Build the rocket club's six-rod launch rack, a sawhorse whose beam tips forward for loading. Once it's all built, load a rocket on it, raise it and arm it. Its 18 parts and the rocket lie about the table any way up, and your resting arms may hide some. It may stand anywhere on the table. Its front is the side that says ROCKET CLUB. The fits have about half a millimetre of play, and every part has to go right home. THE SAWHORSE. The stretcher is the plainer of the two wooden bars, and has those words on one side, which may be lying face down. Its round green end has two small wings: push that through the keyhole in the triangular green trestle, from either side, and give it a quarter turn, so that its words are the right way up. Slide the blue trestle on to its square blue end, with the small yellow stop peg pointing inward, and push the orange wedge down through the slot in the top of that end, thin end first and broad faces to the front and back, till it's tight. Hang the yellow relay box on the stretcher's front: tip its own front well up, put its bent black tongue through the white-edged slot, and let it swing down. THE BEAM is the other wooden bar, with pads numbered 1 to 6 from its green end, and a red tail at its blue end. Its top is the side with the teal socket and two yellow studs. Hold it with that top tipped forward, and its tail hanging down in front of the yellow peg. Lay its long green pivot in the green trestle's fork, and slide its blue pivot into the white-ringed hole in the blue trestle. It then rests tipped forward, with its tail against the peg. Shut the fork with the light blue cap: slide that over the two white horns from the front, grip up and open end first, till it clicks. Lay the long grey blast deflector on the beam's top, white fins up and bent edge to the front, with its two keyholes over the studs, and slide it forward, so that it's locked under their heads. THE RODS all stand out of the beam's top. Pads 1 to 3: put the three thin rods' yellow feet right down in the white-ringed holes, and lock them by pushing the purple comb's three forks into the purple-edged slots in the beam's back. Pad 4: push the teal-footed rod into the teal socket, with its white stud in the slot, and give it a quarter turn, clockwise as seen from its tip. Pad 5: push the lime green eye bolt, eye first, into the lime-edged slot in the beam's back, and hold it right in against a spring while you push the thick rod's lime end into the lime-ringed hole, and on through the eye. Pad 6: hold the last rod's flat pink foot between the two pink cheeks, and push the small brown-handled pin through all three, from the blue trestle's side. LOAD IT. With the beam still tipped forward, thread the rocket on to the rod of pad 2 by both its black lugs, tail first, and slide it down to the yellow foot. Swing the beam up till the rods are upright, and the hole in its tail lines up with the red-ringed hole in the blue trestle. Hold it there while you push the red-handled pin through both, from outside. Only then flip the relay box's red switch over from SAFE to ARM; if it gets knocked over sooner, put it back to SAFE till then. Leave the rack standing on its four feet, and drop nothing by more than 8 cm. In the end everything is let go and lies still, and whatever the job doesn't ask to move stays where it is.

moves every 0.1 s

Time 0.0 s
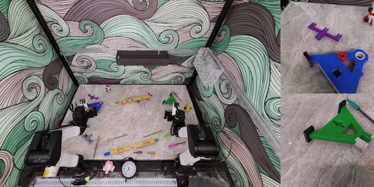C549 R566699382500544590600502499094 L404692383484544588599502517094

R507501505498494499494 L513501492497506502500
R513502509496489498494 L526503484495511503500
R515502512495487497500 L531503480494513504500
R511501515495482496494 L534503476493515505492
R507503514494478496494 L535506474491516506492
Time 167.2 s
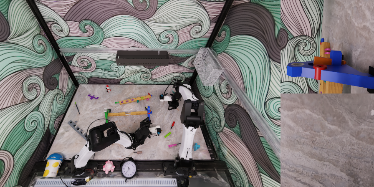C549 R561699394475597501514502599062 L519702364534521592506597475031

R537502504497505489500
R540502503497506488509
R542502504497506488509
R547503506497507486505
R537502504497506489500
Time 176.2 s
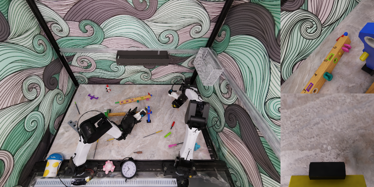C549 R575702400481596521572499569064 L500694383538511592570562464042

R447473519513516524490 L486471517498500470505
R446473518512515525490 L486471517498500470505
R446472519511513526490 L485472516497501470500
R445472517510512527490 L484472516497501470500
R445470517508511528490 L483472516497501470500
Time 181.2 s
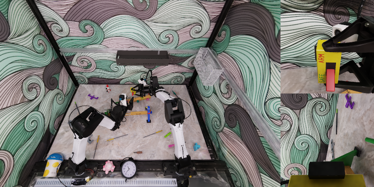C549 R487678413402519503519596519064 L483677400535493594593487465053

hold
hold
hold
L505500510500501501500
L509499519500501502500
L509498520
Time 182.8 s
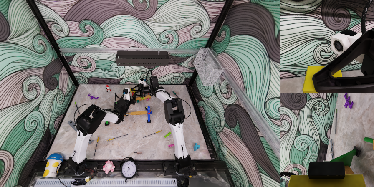C549 R487678413402519503520596518064 L489676412535493593593487465053

L503503510
L501503507
L500503505
L500503504
L500503504
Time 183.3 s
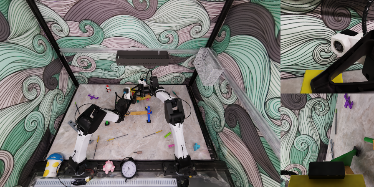C549 R487678413402519503520596518064 L489676413535493593593488464053

L500502504
L500502503
L500501502
hold
hold
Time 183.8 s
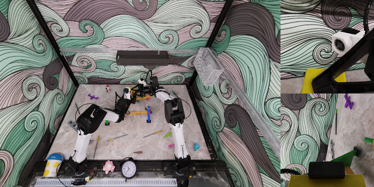C549 R487678413402519503520596519064 L489677414535493593593488464053

L500500500500500500460
L500500500500500500460
L500500500500500500465
L500500500500500500472
L500500500500500500472
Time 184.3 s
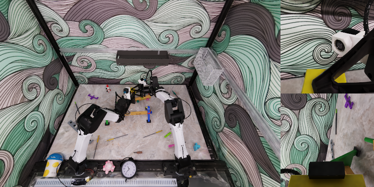C549 R487678413402519503520596519064 L489677414535493593593488464030

L500500500500500500472
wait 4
R501500500500500500524
R501500500500500500524
R500500499500500500521
L500498500
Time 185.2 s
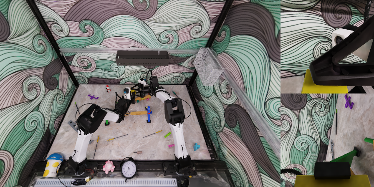C549 R487678413402519503520596519086 L489678414535494593593488464030

L500496499
L500496500
R515498500 L500499488496501505490
R530495500 L500503476490503510490
R541492497501500499500 L499505467486504514490
R548487495503499499500 L498498464486504515490
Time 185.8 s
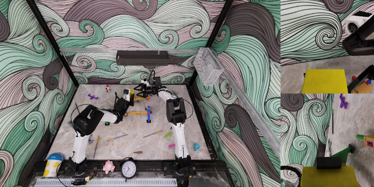C549 R496680414402521505522596516086 L487681409536507593593494464030

R536482492505498499500 L502496471490504512490
R531479485509495499500 L502503470488504513490
R531481479511493498500 L500511467486504516490
R523482479510492499500 L498511471487504514490
R512487476512491498500 L498507468488504515490
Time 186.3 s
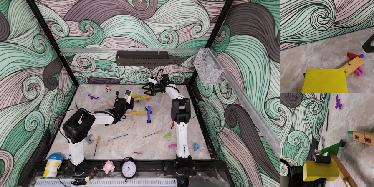C549 R510675414403525506525592529086 L488681400538526589592503460030

R502498472513489496500 L497507465487505516490
R495507470514488494500 L496510459485505519490
R490506470518486493500 L495510456484506520490
R489507472519486492500 L494512456484506522490
R489506473520485492500 L492513458484506523490
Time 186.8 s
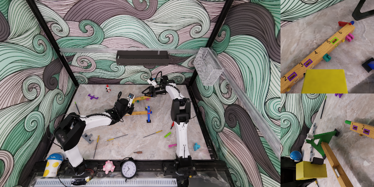C549 R509677407405530499526584547086 L488684389537547580587513452030

R490505474520484493500 L492510459485506523490
R491504474520484493500 L491505460487505523490
R491506474519483494500 L490501461488505523490
R491510473517482494500 L489501461489505523490
R491508473517482494500 L487501461489505523490
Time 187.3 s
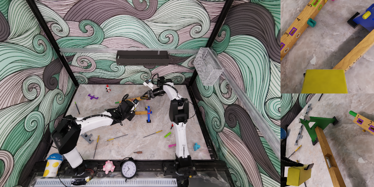C549 R506678400409540491522566572086 L488689375529569566576525440030

R492509474516481495500 L485502460490505524490
R495509478509486496500 L485501460490506524490
R497506484504491497500 L485501461490506525490
R499505488499495498500 L484502462490506525490
R499504491497497499500 L483506462490506527490
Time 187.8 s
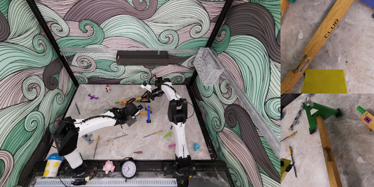C549 R504680396412545485512552584086 L488689362516583554562534429030

R498503492496498499500 L481512461490507528490
R498504492496498499500 L479514461490507530490
R498503493496499499500 L478515470491507529490
R498501495 L478514480491507528490
R499500497 L477518501492506526490
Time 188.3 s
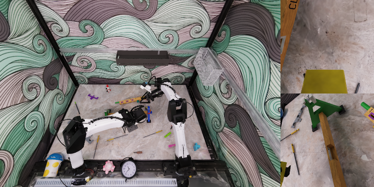C549 R504680394413546482511554583086 L487695351497591542544539419030

L476522516493506524490
L479517517495505519490
L478514522496504516490
L481510521496504513490
L486509520497504512490
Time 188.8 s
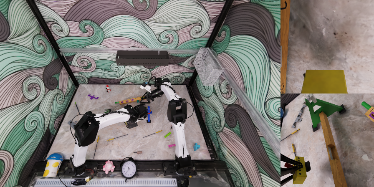C549 R504680394413546482511554583086 L484703359485592535532539413030

L486509517497504511490
L486508511497503511490
L486505507497503510490
L487502506498502509490
L487500505498501508490
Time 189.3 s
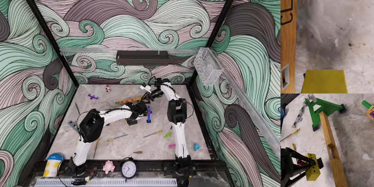C549 R504681393413546482512555583086 L483707366481592533527538411030

L486499505499500507490
L486499505499500507490
L486499505499500507490
L488500504499500507490
L488500501499500507490
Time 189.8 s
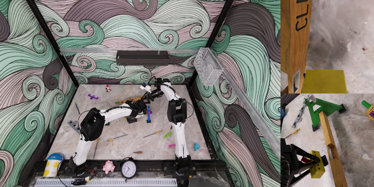C549 R504681394413546482512555583086 L483707369481592534526538411030

L488500498498500507490
L488499496499500507490
L488499496499499506490
L488499496499499506490
L488499496499499506490
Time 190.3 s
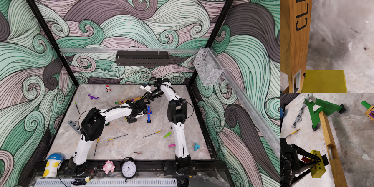C549 R504681394413546482512555583086 L482707369480592533525538411030

L489499496499499506490
L492499498499499504490
L495500499
hold
hold
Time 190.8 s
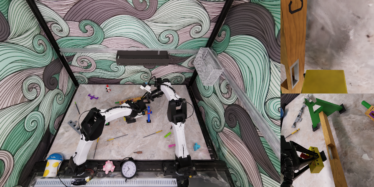C549 R504681394413546482512555583086 L480707369475591532523538410030

hold
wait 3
L501500502500500500490
L500499504500500501490
L500499505500500502490
L498500505500500503490
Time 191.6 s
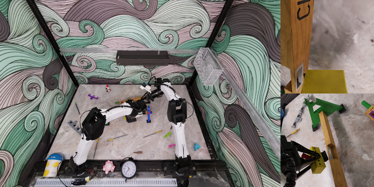C549 R504681394413546482512555583086 L480707370475591532524538411030

L497500503499500503490
L497500501
L497500499
L498499499
L498500499
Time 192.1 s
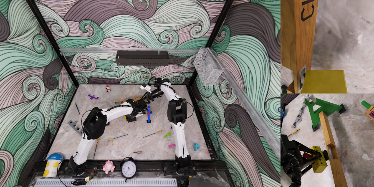C549 R504681394413546482512555583086 L480707371473591532524538411030

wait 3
L500500500
L500500501
L500500502
L500500503
L500500503
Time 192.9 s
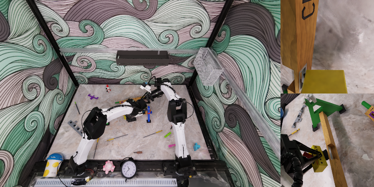C549 R504681394413546482512555583086 L480707371473591531524538411030

L501500502
hold
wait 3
L500500501
L500500502
L500500502
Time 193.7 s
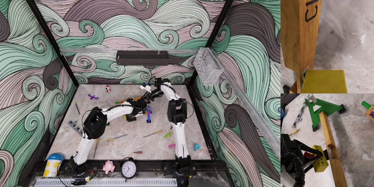C549 R504681394413546482512555583086 L480707372473591532523538410030

L500500503
L499500502
hold
hold
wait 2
L502500500500502499490
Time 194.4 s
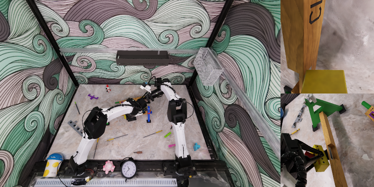C549 R504681394413546482512555583086 L480707372473591532523538410030

L504500500500504499490
L505500500500506499490
L505500500501507499490
L504500500501508498490
L502499499501508498490
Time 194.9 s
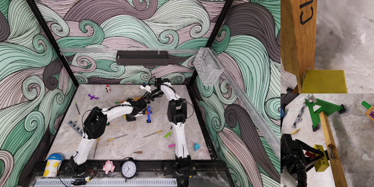C549 R504681394413546482512555583086 L480707372473591532518537409030

L502499500501509498490
L502498500501510498490
L502498500501510497490
L501498501501510497490
L502498501501507496490
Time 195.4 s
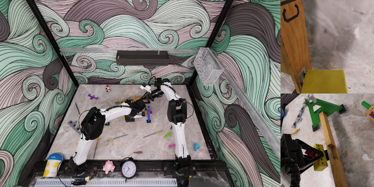C549 R504681394413546482512555583086 L479708372475591534506537407030

L503497502501504496490
L503496503502502496490
L504493504502501495490
L504493505502500495490
L503492506502500495490
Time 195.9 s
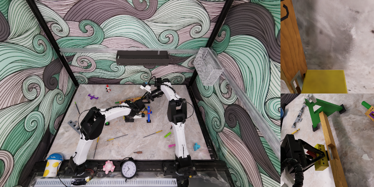C549 R504681394413546482512555583086 L478709372476591534504535407030

L503492506503500496490
L503491506503500496490
L503491506504500496490
L503491506504500496490
L503491506504499496490
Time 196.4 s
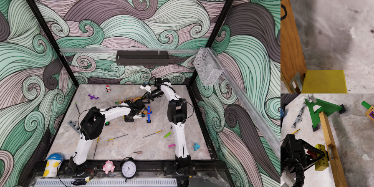C549 R504681394413546482512555583086 L478709372477591533503535406030

L504491506504499496490
L503491506503499496490
L503491506503499497490
L503492506503500497490
L503494505503500498490
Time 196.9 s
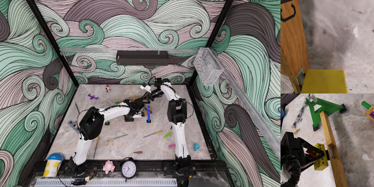C549 R504681394413546482512555583086 L478708372479592534505535407030

L502496504
L500499502
L500503497
L500503495
L500503496
L500503496
L499503496
L499502497
L498502497
L498502497
L498502498
L500503498505500501490
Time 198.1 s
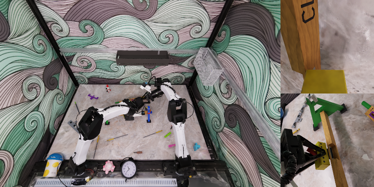C549 R504681394413546482512555583086 L479706374481591537506539408030

L501503498511500501490
L501504498516500502490
L502499500520500501490
L502499503519499499490
L502498505519499498490
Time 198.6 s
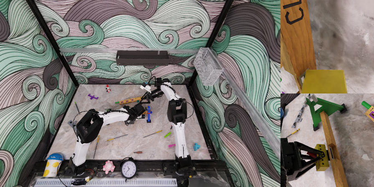C549 R504681394413546482512555583086 L479709373479582553502554416030

L503498506516498498490
L502498506514498498490
L501497506513498498490
L501497505512498498490
L501498505512498498490
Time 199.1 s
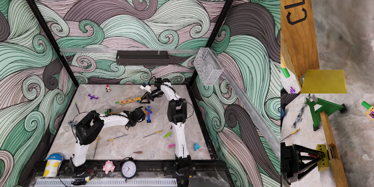C549 R504681394413546482512555583086 L479709373478574564501566424030

L501497505512498498490
L501498505512499498490
L502498505511499497490
L502498505511499497490
L502498505511499497490
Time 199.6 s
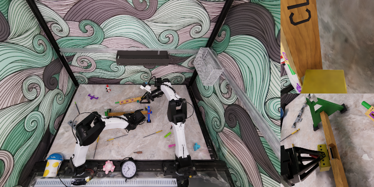C549 R504681394413546482512555583086 L479710374477566572501574432030

L502498504509499497490
L502497504506499498490
L502497504504500498490
L502498503503500498490
L501498503503500498490
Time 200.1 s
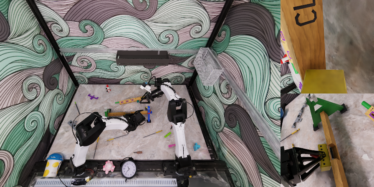C549 R504681394413546482512555583086 L479710374477562575501577436030

L502498502
L502498501
L502498501
L501498501
L501498501
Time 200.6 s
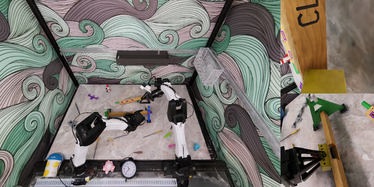C549 R504681394413546482512555583086 L479710375477561576502578437030

L501498500
L502498500
L501498500
hold
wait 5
L501500501502500499490
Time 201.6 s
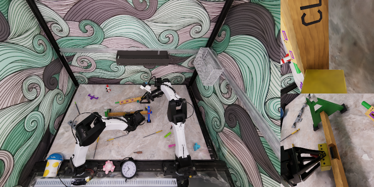C549 R504681394413546482512555583086 L479709375478561576502578438030

L500500502504500499490
L500500503506499500490
L500500504507499500490
L499500503509499501490
L499500503510499501490
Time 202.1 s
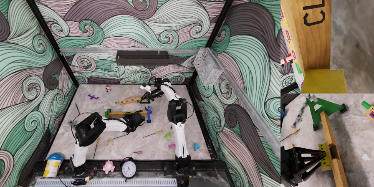C549 R504681394413546482512555583086 L479710375479558579503581441030

L500501504511499502490
L500501504512499502490
L500502504515498502490
L500502504517498503490
L500503504519497503490
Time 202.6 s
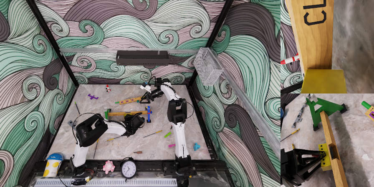C549 R504681394413546482512555583086 L479710375480547586502588453030

L500503504520497503490
L500502504516497502490
L500502504511497501490
L500501503507498501490
L500501503505498501490
